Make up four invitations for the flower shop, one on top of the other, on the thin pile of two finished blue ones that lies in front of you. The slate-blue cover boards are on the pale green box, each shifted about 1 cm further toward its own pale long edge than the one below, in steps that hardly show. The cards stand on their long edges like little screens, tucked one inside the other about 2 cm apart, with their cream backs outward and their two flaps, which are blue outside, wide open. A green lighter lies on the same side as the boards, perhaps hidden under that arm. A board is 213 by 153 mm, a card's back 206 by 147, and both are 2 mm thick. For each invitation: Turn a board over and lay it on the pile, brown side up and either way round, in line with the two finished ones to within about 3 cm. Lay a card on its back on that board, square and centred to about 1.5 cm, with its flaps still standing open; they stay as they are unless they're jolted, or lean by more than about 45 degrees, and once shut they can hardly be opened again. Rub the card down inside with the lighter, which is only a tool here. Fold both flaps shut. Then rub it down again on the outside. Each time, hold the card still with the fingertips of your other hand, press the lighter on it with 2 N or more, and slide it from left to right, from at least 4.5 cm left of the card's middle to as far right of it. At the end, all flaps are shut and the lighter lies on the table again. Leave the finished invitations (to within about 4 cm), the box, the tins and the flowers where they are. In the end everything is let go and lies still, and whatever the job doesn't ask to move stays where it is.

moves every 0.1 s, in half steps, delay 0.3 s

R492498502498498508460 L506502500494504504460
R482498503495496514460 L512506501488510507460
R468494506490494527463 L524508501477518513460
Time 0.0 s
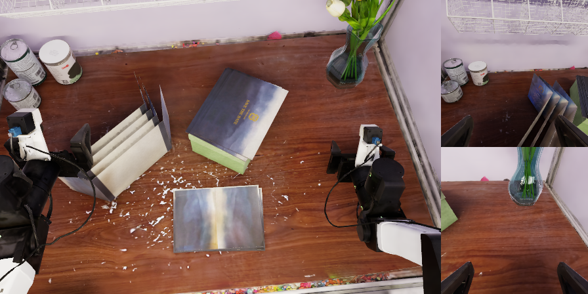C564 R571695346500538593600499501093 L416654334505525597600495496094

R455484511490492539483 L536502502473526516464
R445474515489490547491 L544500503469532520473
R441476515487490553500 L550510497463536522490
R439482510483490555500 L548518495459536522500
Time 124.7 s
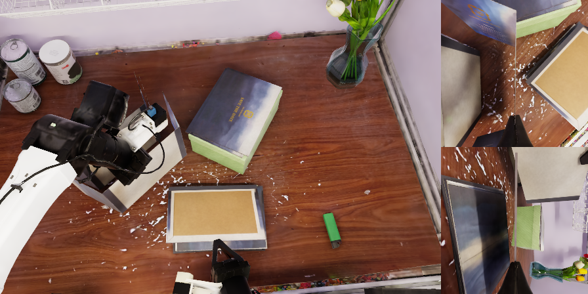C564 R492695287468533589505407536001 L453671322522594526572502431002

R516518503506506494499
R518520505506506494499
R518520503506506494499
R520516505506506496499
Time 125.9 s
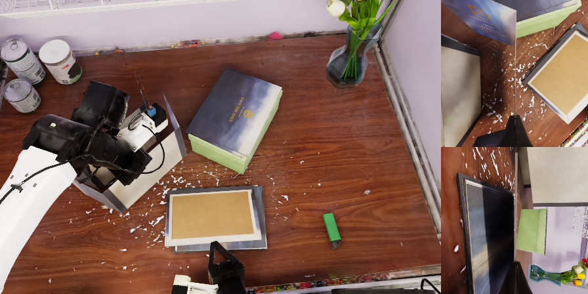C564 R491700288468532589500406533001 L453671322522594526572502431002

R506500500
R504502500
hold
hold
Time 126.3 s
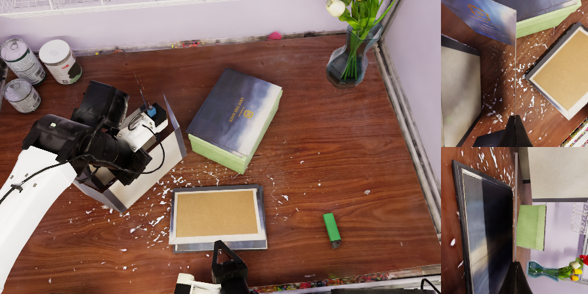C564 R493700288471530591500405532001 L453671322522594526572502431002

hold
R500500500500500498540
R500500500500500500540
R498500500500498500540
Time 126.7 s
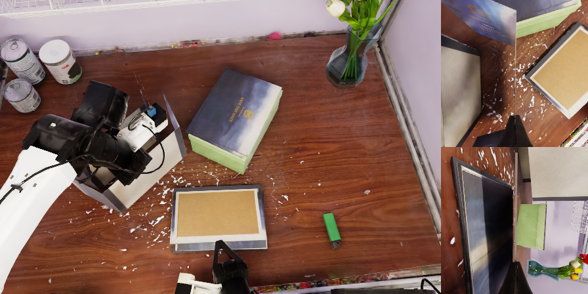C564 R493700288471530591500405532001 L453671322522594526572502431002

R498500500500498500523
R498500498500498500516
R496498498500498500505
R496498500
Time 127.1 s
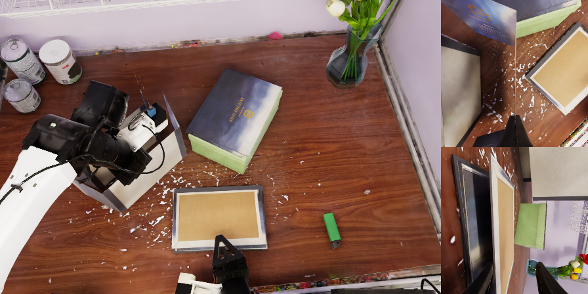C564 R493701288472530591499405532052 L453671322522594526572502431002

hold
hold
hold
hold
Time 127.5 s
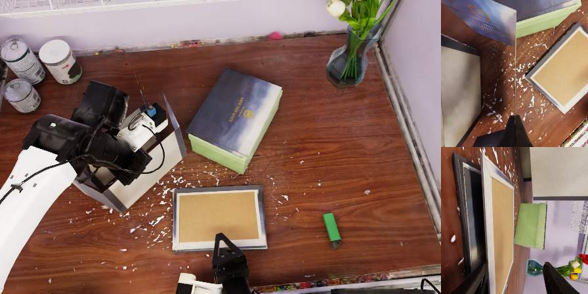C564 R493701288471530591499405531062 L453671322522594526572502431002

hold
hold
R501500488498500502500
R501500476
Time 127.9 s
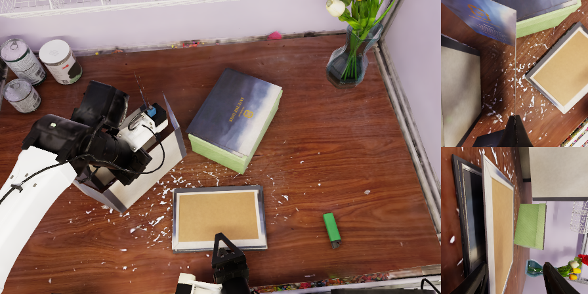C564 R493700288471530591499405531062 L453671322522594526572502431002

R513498479492508504500
R523492485488514507500
R538484502481526513500 L500502498498500502500
R550484509477530515500 L498502494
R561490512473536512500 L491490483
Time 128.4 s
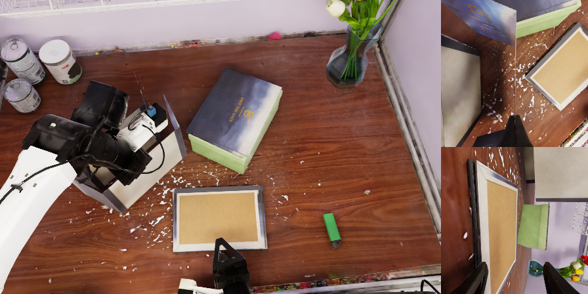C564 R494701286471533590499406534062 L453671322522594526572502431002

R569496514469536512500 L484478473500498504500
R573498514465538512500 L486466461512500509500
R575498512463538512500 L489454451525504512500
R574496510461538512500 L499456448539508516500
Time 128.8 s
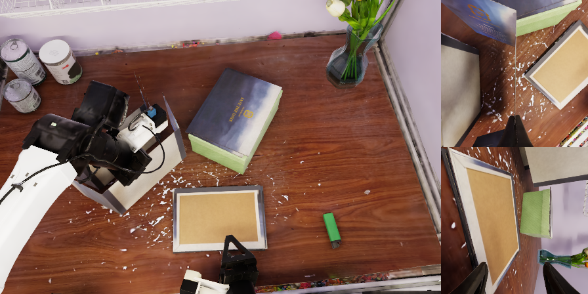C564 R499698286479539590513410542062 L453671321522595524572501431002

R572496508461538514500 L505474448545508521500
R574498506461538514500 L514494459547508523500
R574498504461538514500 L518502471549506521500
R572498502459538514500 L521502477551506519500
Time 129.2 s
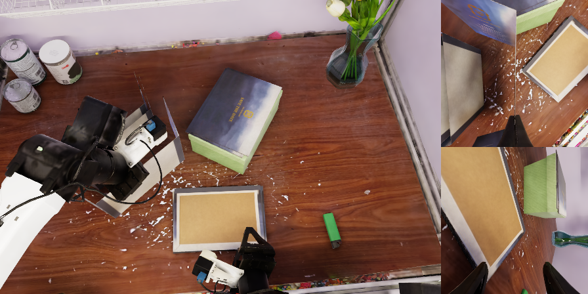C564 R508696289492552585529420552062 L453665313519592534567513427002

R570496502459538514500 L523500481555504517500
R568498500459538514500 L527498484557506515500
R566502498459536514500 L529498488557504513500
R566508496459536514500 L534500494557504511500
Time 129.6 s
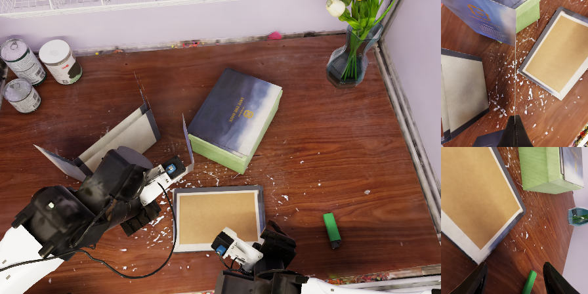C564 R518695292502566575547433557062 L459667304516586549554534423002

R564510496459534516500 L538502496558504509500
R560512494459534516500 L544506499558506507500
R558514493459534518500 L548506501558506505500
R557516491457532517500 L552508503558508505500
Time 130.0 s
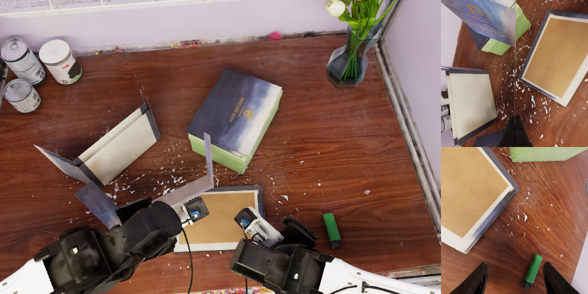C564 R529695294510578562564448556062 L467671297516575565538556426002

R557518491457532519500 L558512503558510505500
R553516489457530519500 L558514505556510505500
R551516489459528520500 L558514505556510505500
R547516487459526520500 L554512505552510503500
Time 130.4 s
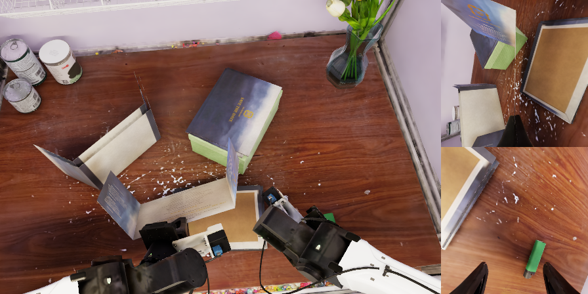C564 R539698297513589545580464548062 L476676293520560578525573437002

R545514489459526522500 L550510503548510501500
R543514491459526522500 L542506502544508499500
R541518490459524522500 L538506502540506498500
R535526488461520520500 L524514503532504498500
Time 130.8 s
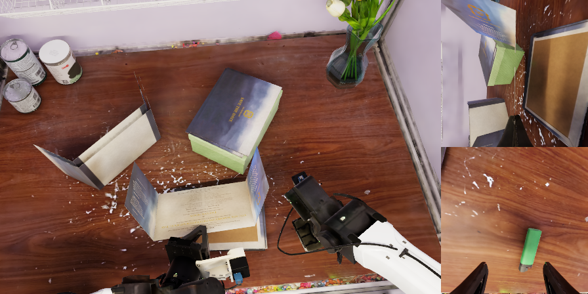C564 R549700298511596527592480534062 L485685292525545586510587452002

R527530486465516518500 L514520505524500497500
R511522485473508514500 L504508506516498493500
R499524486481502511500 L498506508512496493500
R491526489487498509500 L492506508509494490500
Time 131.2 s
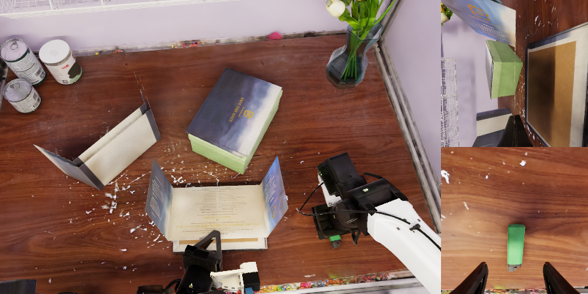C564 R558704299506599509598492519062 L491692291530534589500593464002

R491526489492498508500 L488512507506492494500
R493530486490498505500 L483514509506492496500
R495530484490498503500 L483512509506492496500
R497528486490500503500 L481510509506492496500
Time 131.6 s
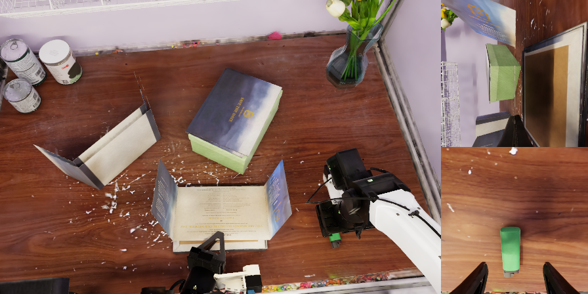C564 R559708300502600503599497517062 L493696291531531590499594467002

R497524484492500504500 L481508509506492496500
R497516484492500504500 L481506511506492496500
R497510484492500504500 L481508511504492496500
R497508484490500503500 L481510511504492496500
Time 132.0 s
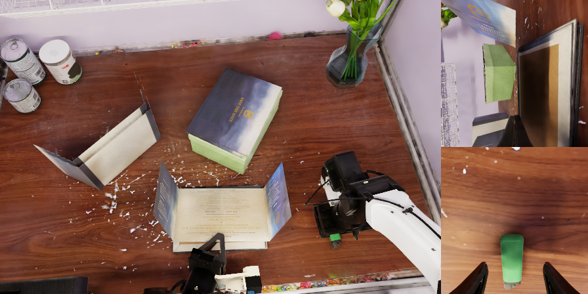C564 R559711300502600503599498517062 L493699291531531590498595468002

R497508482490500503500 L481508509504492496500
R497508480488500503500 L482504507504494496500
R499506480490500501500 L482500507504494496500
R501504482492500502500 L482500507504494498500
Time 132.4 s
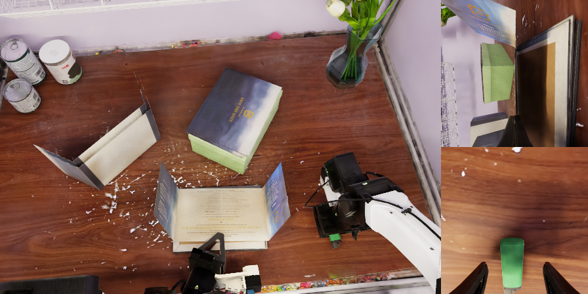C564 R559712300501600504599498517062 L493701292531531590498595468002

R501502486494498500500 L482498507504494498500
R500500492 L484498507504494498500
R500500496 L486498505504494498500
L488498505502494498500
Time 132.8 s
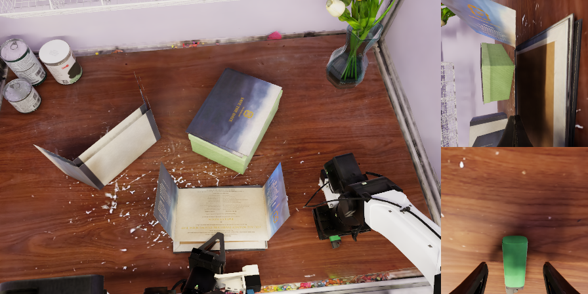C564 R559713298500600501599500517062 L492701292531531590499595468002

L492498504
L496498502
hold
hold
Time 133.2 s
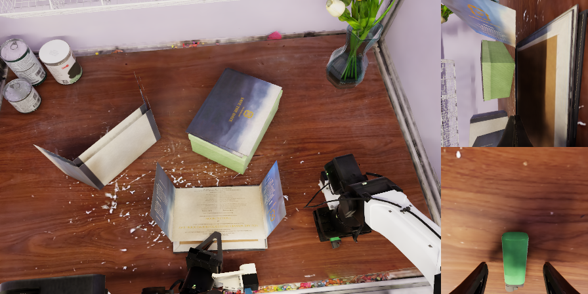C564 R559713297500600499598500517062 L491701293529529591499595469002

hold
hold
hold
hold
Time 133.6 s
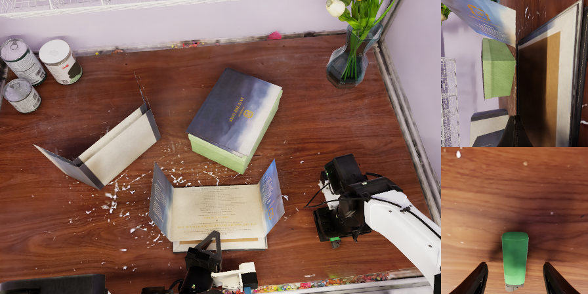C564 R559713297500600499598500517062 L490701293528529591500595470002

hold
hold
hold
hold
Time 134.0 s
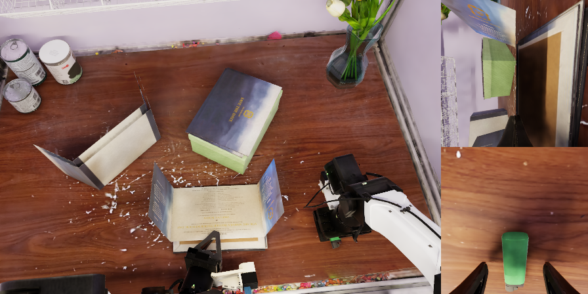C564 R559713297500600499598500517062 L490701293528529591501595470002

hold
hold
L502496500
R500500502500502500460 L502498500500500500540
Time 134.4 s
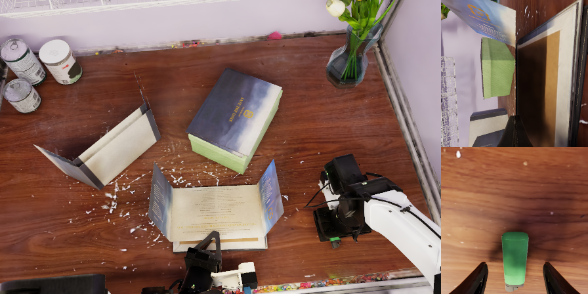C564 R559713297500600499598500517062 L490701293528529591500595469002

R500498502500502500460 L502498500500500498540
R500498502500500500460 L502498500500500498540
R500498502500500500476 L502498500500500498540
R500498502500500500477 L502498500500500498536
R500498502500500500478 L502498500500500498517
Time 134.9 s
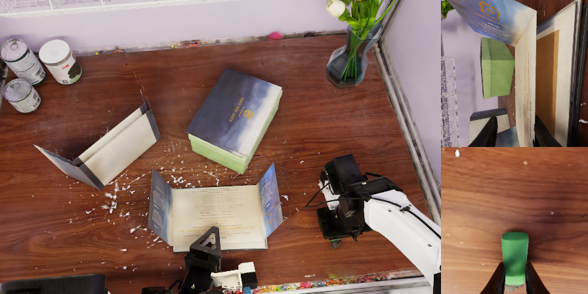C564 R559713297500600499598500517023 L490701293528529591500595469043

R500498502500500500478
L502496500
R492478504504498502490 L504498492
R484460505506496502490 L505498484
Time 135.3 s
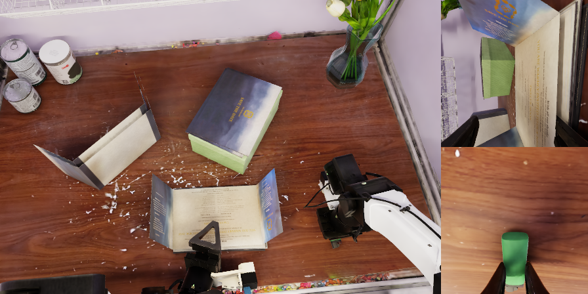C564 R559713297500600499598500517023 L490701293528529591500595469082

R475434509510494505490 L503498482
R467414508514492505490 L499500480
R470414504514494505490 L495500486
R474422498510496503490 L495500488
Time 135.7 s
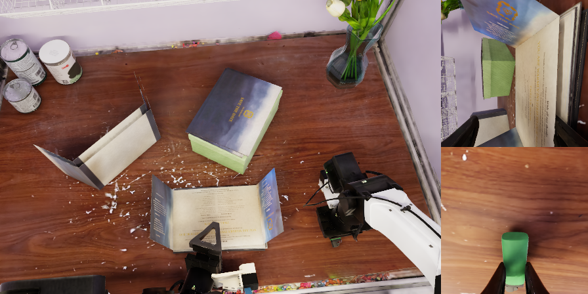C564 R558711298500600500598500519023 L491701292528529591501595469082

R482434493506498502490 L497500490
R484444493504498500490 L497500490
R488452493504498502490 L497500490
R488458495506498502490 L496500492
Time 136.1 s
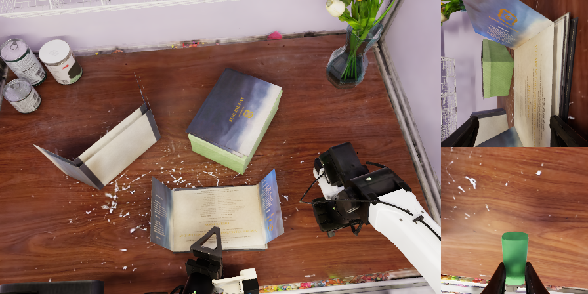C564 R552698301497600508597501524023 L491701290529529591501595469082

R492468496 L496500494
R492470498 L494498494
R492472500506500502490 L496498494
R492472502508500502490 L496498494
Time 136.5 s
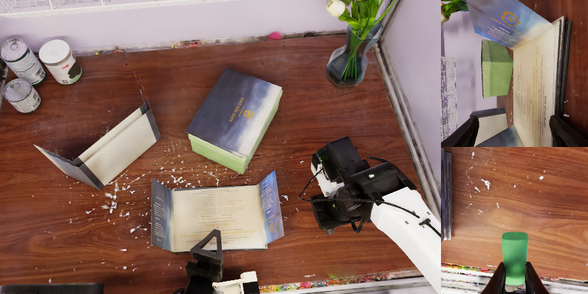C564 R550692300496600508597501526023 L491701288529529591502595469082

R492472502508500502490 L496500494
R492472502508500502490 L496500494
R494472504508500502490 L496500494
R496478504508502502490 L496500496
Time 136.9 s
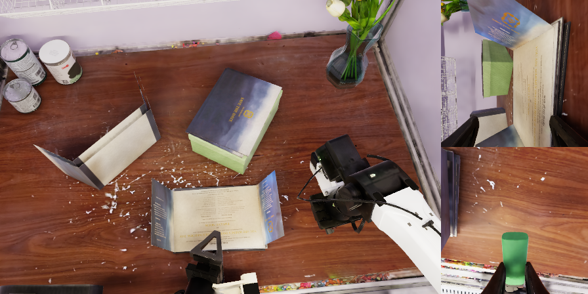C564 R549689300496600509596502527023 L491701288528529591502595469082

R498484502506502500490 L496500496
R498486502506502500490 L496500498
R498486502506502500490 L496498498
R500486504506502500490 L496498500
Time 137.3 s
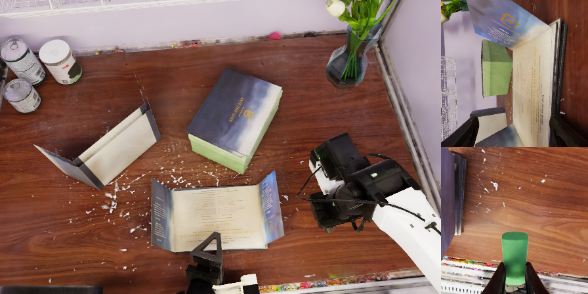C564 R549687300496599510596502527023 L491701287528529591502595469082

R500488504506500500490
R500492504
hold
hold
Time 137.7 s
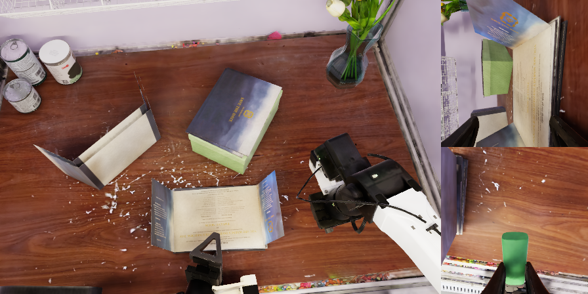C564 R548686300495599511596502527023 L491701287528529592501595469082

hold
hold
R482486505506496502490 L500500498500502500460
R463472510510494505490 L500500498500502500460
